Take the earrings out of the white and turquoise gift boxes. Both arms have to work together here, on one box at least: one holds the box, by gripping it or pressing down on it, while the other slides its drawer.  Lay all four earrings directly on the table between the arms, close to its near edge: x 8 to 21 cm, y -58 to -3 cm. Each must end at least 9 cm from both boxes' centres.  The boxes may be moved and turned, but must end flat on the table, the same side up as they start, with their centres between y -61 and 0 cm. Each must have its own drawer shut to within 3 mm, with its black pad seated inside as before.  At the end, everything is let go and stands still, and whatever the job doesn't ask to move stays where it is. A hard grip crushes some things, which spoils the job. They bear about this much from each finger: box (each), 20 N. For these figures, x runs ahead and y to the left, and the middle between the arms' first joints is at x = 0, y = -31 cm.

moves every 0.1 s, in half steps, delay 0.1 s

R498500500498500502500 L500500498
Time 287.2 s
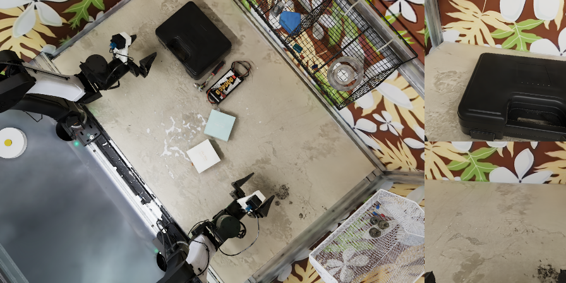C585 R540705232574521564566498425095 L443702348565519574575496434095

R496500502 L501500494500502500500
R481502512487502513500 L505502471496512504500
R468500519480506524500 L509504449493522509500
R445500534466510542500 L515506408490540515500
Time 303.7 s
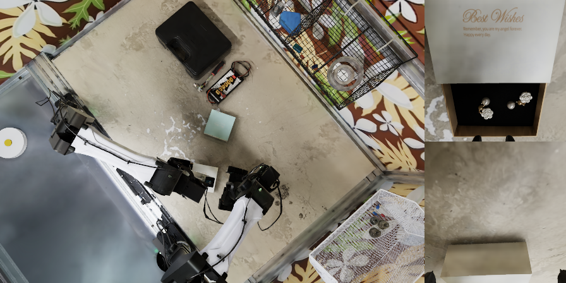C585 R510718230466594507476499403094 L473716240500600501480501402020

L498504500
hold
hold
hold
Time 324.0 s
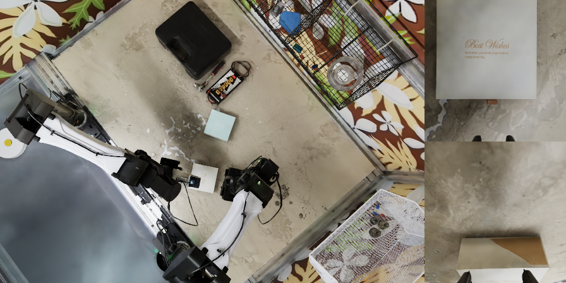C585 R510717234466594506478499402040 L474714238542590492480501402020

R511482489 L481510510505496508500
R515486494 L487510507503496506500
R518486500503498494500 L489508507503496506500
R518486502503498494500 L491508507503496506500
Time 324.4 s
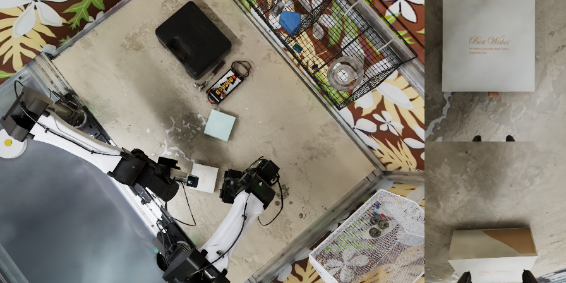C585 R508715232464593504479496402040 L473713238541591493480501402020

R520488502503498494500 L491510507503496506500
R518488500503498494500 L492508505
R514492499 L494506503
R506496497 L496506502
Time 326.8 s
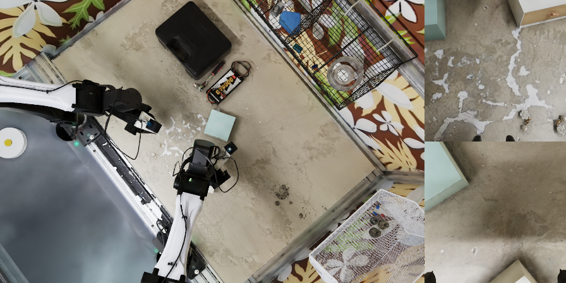C585 R502717253534588532570499429094 L454711276560572464450499413020

R499470621575424448500 L506472481494518483500
R494460613574434458500 L507476487494512485500
R491450606569442467500 L509476491495510486500
R493452585554458476500 L509476491497508486500
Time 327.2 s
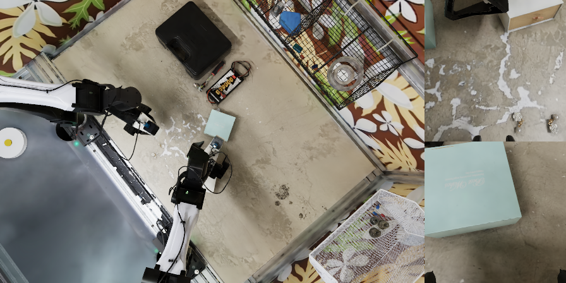C585 R501719262534572561588499452094 L454711274560570461446499416020

R492464561539472484500 L509478493497508488500
R492472539527482491500 L505484493497506492500
R493484525520488496500 L504492498
R493496515512494499500
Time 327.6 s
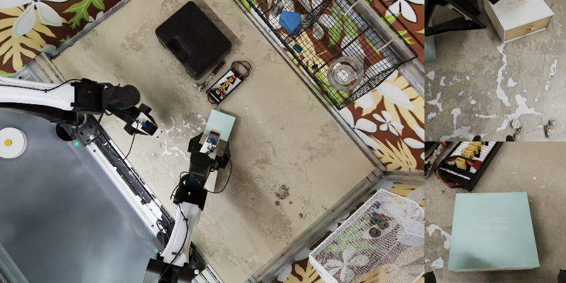C585 R501714270530558576593499464094 L455708273562566457443500418020

R495502509510496499500
R495504507508496499500
R497504506506496499500
R497496508506498499500
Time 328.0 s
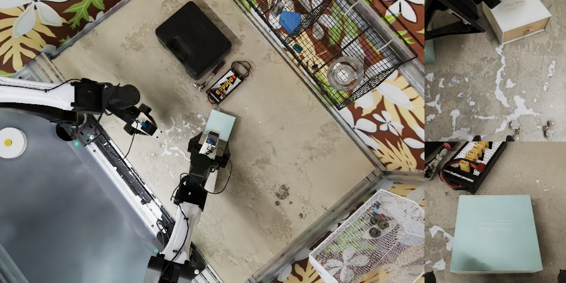C585 R501715270529557577594499466094 L455708273562566457443500418020

R499490510506500499500
R501492506
hold
hold
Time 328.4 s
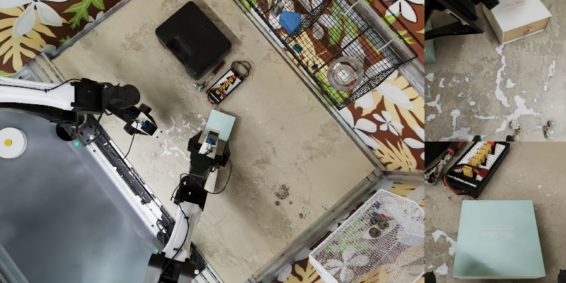C585 R501714272529554579594499466094 L455708273562566457443500418020

hold
hold
hold
L498504500
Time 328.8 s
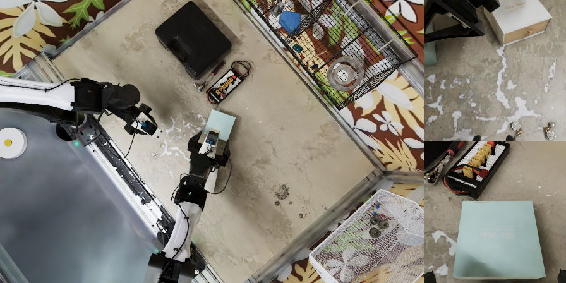C585 R501714271529555579594499466094 L456707273562566457443501418020

hold
hold
hold
hold
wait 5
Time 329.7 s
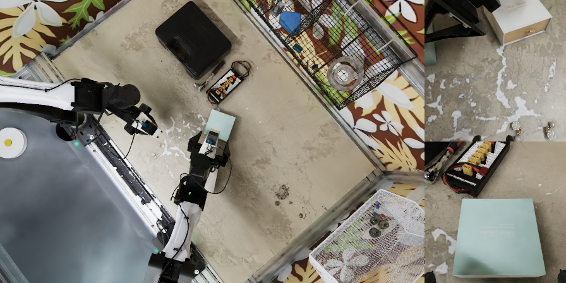C585 R501714271529555578594500466094 L455708273562566457443501418020

R501504508499500494500
R502510516497500488500
R506510538491500471500
R508500559489500453500
R511498565491500449500
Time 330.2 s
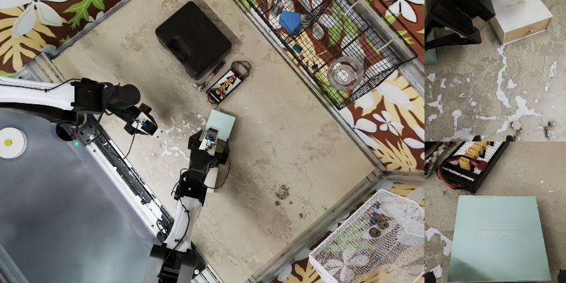C585 R501718276532557575594491467094 L455708273562566457443501418020

R518502556491502451500
R523508530494504464500
R524508514498504476500
R524496501501502486500
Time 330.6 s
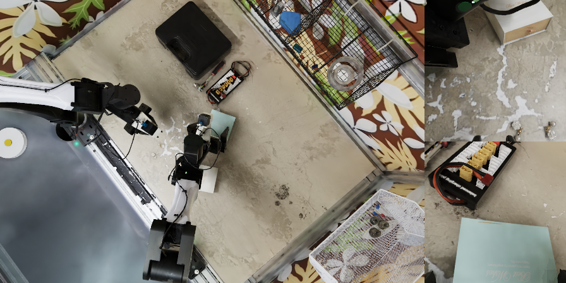C585 R502721283542555572591473468094 L455708273562566457443501418020

R530488497503502490500
R528486495506500495500
R526490495506500499500
R516500496512498515500
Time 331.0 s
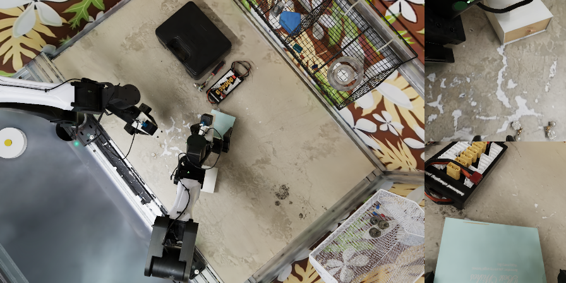C585 R506721282543554572590471467094 L455708273562566457443501418020

R510512495515498527500
R503522492518498536500
R497534486517498543500
R486542481514496535500
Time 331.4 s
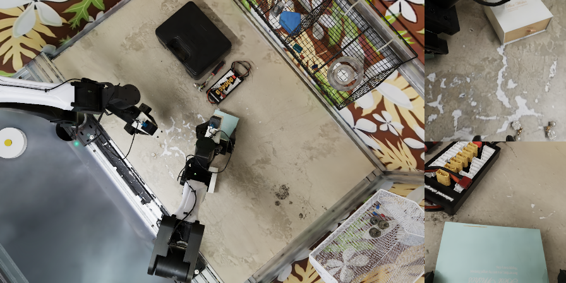C585 R509722282536554576593487465094 L455708273562566457443501418020

R479542476511496527500
R480528480508496517500
R485512488507498511500
R491498495507498505500
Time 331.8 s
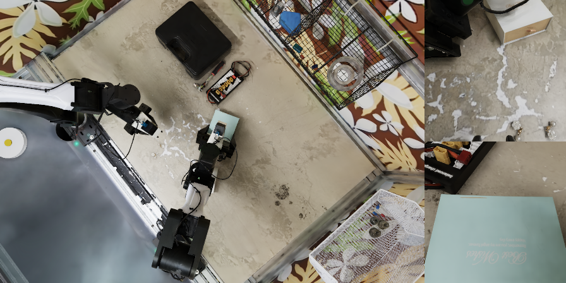C585 R507728279530556577594497465094 L455708273562566457443501418020

R493498495506498503500
R493502493
R493502493
R495504492
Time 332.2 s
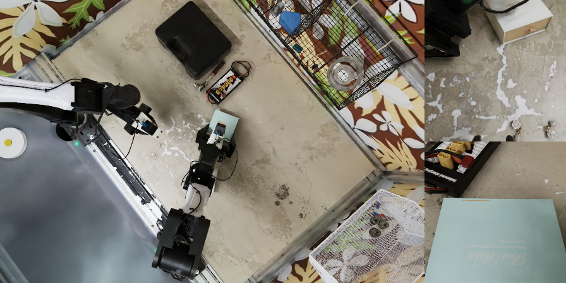C585 R507727279529555578594500465094 L455708273562566457443501418020

R495504494
R498502496
hold
R500502498498500500495 L500500502500500500507
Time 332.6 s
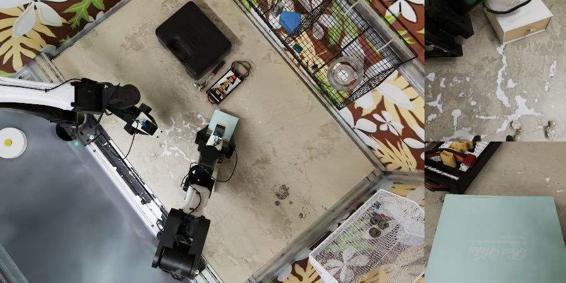C585 R506727279529554579594500466094 L455708273562566457443500418020

R500502498498500500495 L500502504500500500507
L498510522
L496520543
R496494500498496500500 L492536575
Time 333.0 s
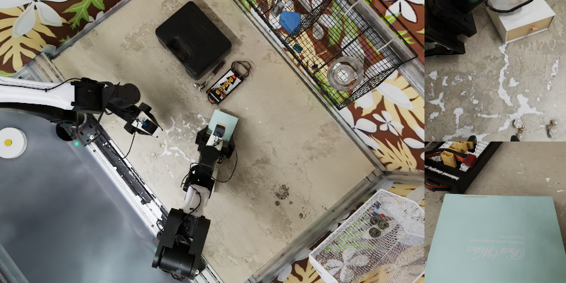C585 R506727279529554579594500466092 L455708276562566459444501417027

R490488501498492500500 L487546592
R466482506498470498500 L486550600500510496500
R443476510498448498500 L484546594499514494500
R417476517500426498500 L489530570499518490500
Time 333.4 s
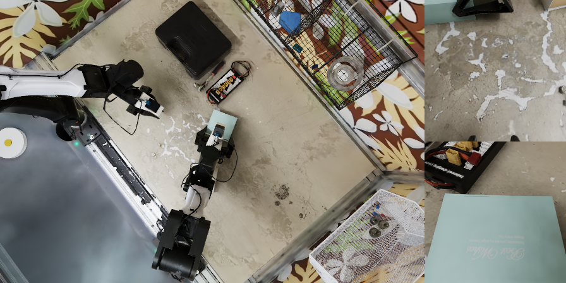C585 R504727279521556580597501474092 L453719296562569463450498413027

R402476522502412498500 L499512550499520488500
R392476529504402500500 L508494523501518486500
R387476532506398499500 L509488507499516488500
R387478532506396499500 L506486495497512490500
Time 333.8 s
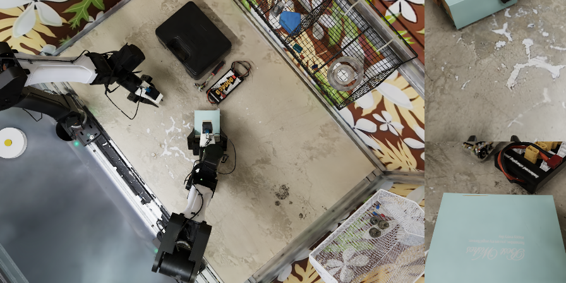C585 R491725282487556582599502515091 L452723303562568461446500416027

R390490524504396500500 L506488495495508492500
R405500514502396500500 L506488497495506494500
R422502504500398502500 L506488497495506494500
R443508494498410504500 L506490497496504496500
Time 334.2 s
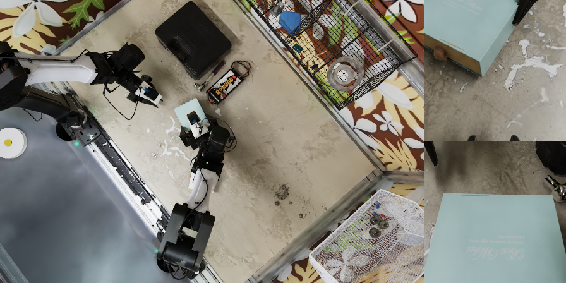C585 R481724289456555571585500553091 L452722303562568460445501417027

R458510480498424504500 L506490499496504496500
R469516469497448506500 L504494498
R474518464495466509500
R477512470495480509500
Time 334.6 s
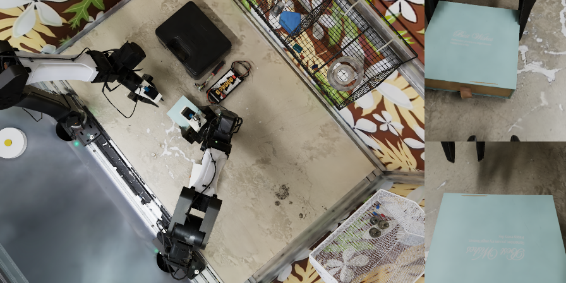C585 R477727290435556551562499579091 L453721303562566457443500418027

R482502484499486508500
R487500489499490506500
R489502491497492506500
R489502491497494506500
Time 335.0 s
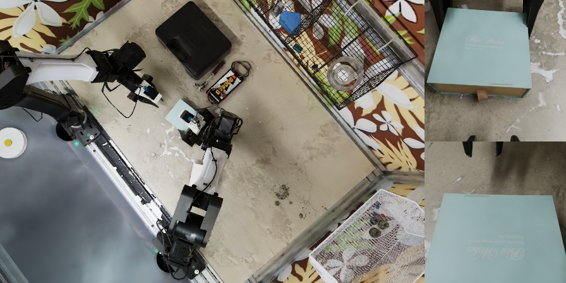C585 R476727289433555550559499581091 L453721302562566457443500418027

R489502491495494507500
R491502493497496506500
R495500494
R496500496
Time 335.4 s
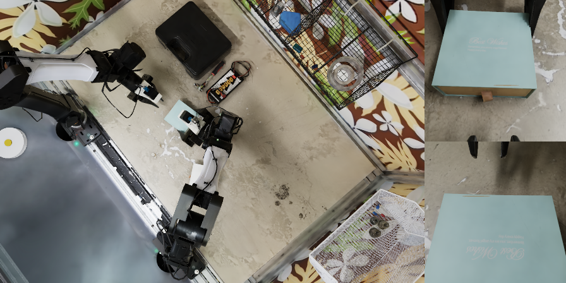C585 R475727288431554548557501582091 L453721302562566457443500418027

hold
hold
hold
hold
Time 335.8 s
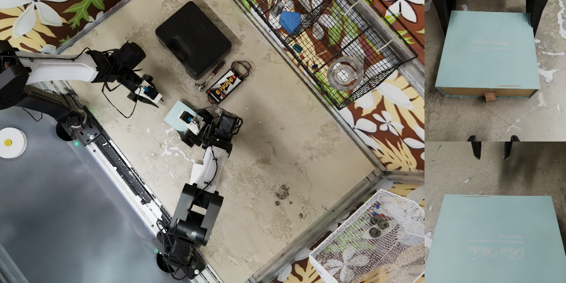C585 R475727288430554547557501582091 L453721302562566457443500418027

R500500500498500500495 L507504505504496502500
R500500500498500500508 L513508511506492501500
L527522507511486505500
L540536502513482509500
L543542487511484511500
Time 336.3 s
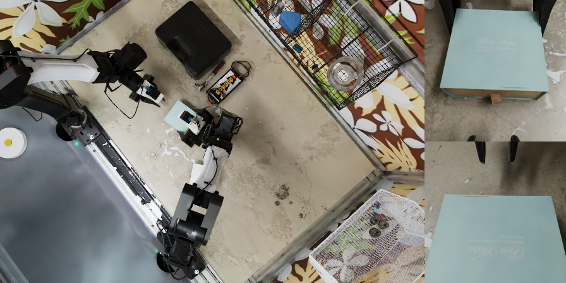C585 R475727288430554547557502582091 L455723302562568460445501417027

L536542482507486511500
L529528487505488508500
L523518492504492504500
L518508498504494502500
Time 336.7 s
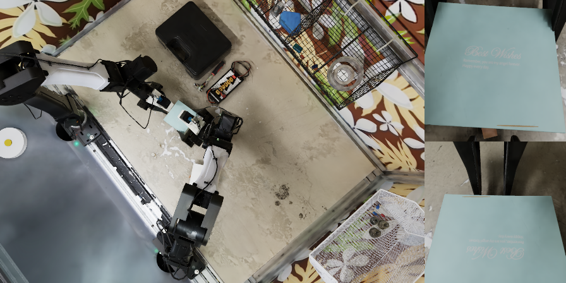C585 R475727288430554547557502582091 L459728297558572462446499416027

L512504503504494500500
L511500507506496497500
L511498507506496497500
L509498507506496497500
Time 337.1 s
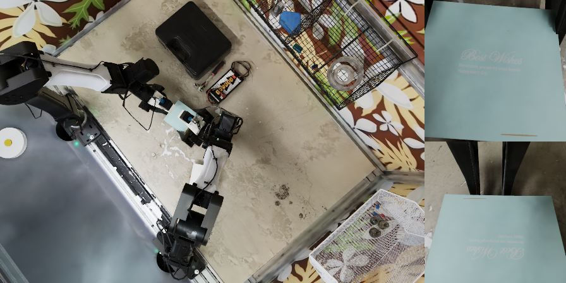C585 R475727288430554547557502582091 L460729297558572462447498415027

L509498505504496498500
L509498505
L506498503
L504498502
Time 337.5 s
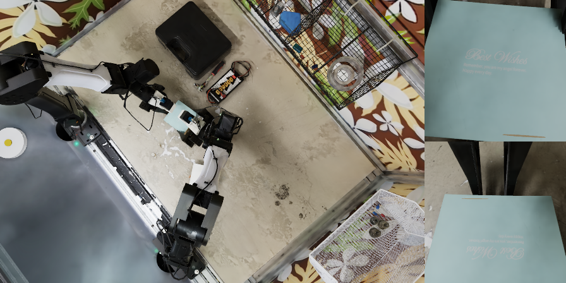C585 R475727288430554547557502582091 L461729298559573464448500414027

hold
hold
hold
L500500498500500500481
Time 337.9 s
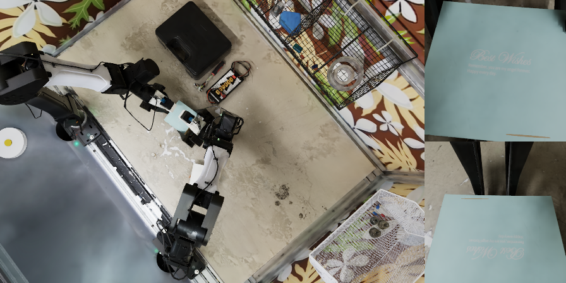C585 R476727288430554547557502582091 L461729298559572465449501414027

L500500498500500500481
L498502498500500500491
hold
L494502501500502500500
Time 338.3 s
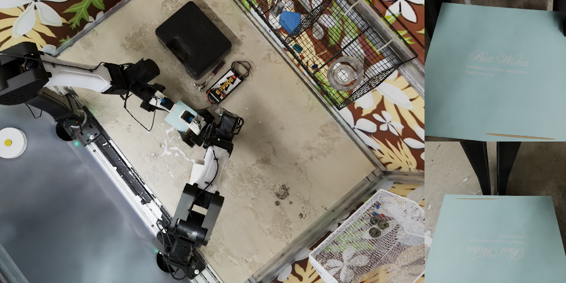C585 R476727288430554547557502582091 L461729298560572465449501414010

L492500499
L480500504500504502500
L466500506498508502500
L449500513498508502500
L436500521498508502500
L432502525498506502500
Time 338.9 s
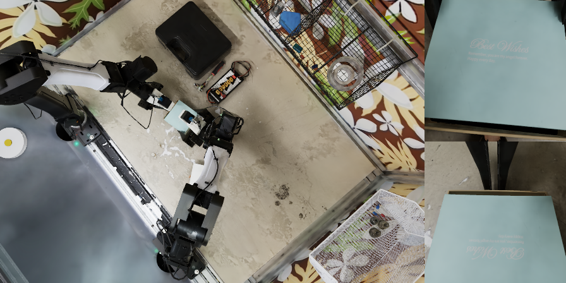C585 R476727288430554547557502582091 L457729301560572465448501414010

L432502523498508502500
L440504522500506502500
L446504520500504502500
L461504510
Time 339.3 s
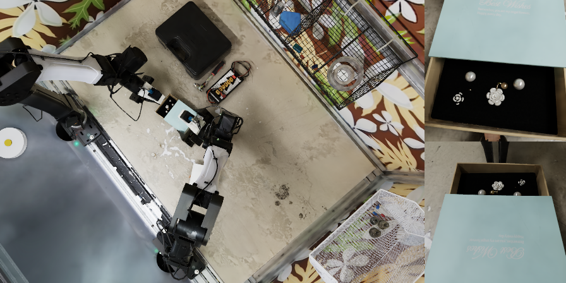C585 R475727288430554547557502582092 L450729306561571465448501414010

L470504505498502504500
R504500500 L478504500
L480504498
L482504498
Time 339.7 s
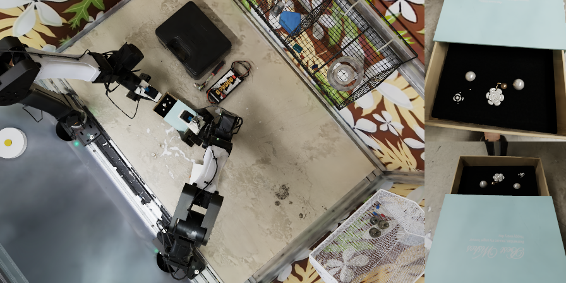C585 R475727288430554547557502582092 L449729307561571464448502415010

L482504498
L482504498
L482502498
L484502498
L487502495
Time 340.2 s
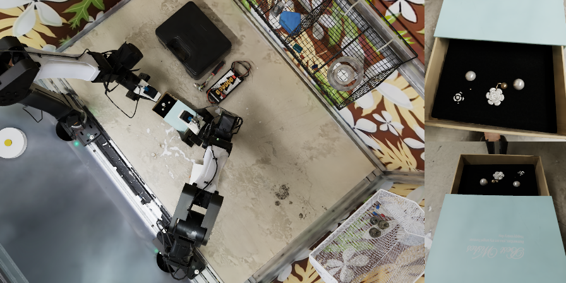C585 R475727288430554547556502582092 L448729307560571464448501415010

L493502493
L495502494
L495502494
L497502494
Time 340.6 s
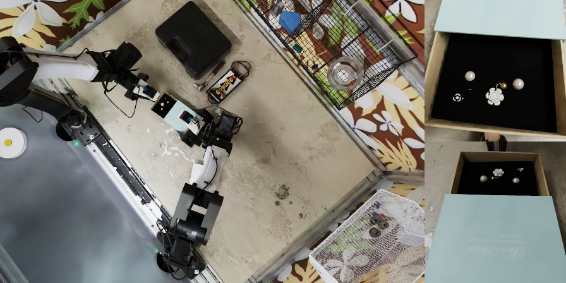C585 R475727288430554547556502583092 L447729307560572464448501415010

L498502496
L498502496
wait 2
R500500500500502500514 L500500498500500500511
L500500498500500500511
R502494498 L500496502500500498507
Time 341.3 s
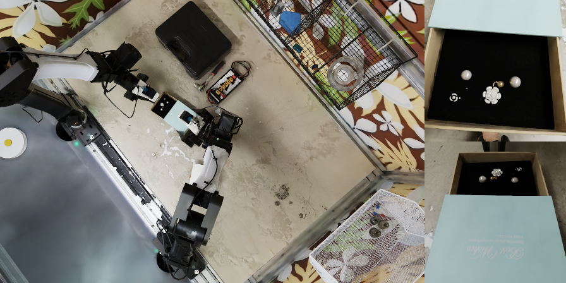C585 R475727288430554547556502583093 L446730307558573464448499415017

R504490498502500500500 L503490510
R509472493 L496472517506506499500
R515454488 L488454521508512503500
R526432483504498502500 L492430521518528514500
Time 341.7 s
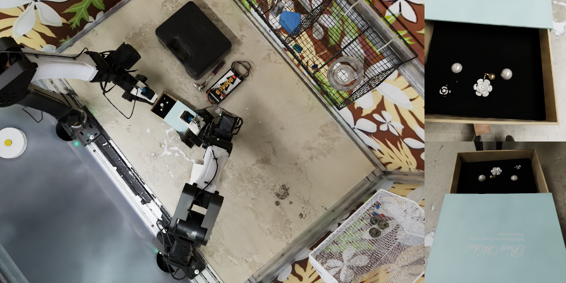C585 R476728286430554545557506582094 L444728307556574462446498416020

R534410482510498503500 L494418517525544524500
R549422473521496512500 L494434501532556535500
R560446458529496523500 L486456483537564544500
R546470459527494523500 L483492470541566550500
